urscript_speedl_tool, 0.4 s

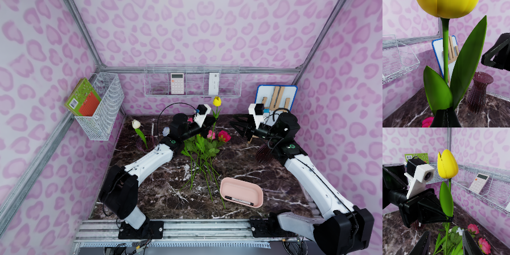R 174 492 440, -87 1 50, 50 1 87, 38. L 102 532 485, 87 -2 50, 50 0 -87, 3. Camera 885, -1 77 63, 100 1 0

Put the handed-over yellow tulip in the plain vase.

speedl(in_tool([0.008, 0.007, 0.127, 0.02, 0.00, 0.11]), a=5) # right
rq_move(150) # right
speedl(in_tool([0.000, 0.000, 0.000, 0.00, 0.00, -0.01]), a=5) # left
rq_move(255) # left
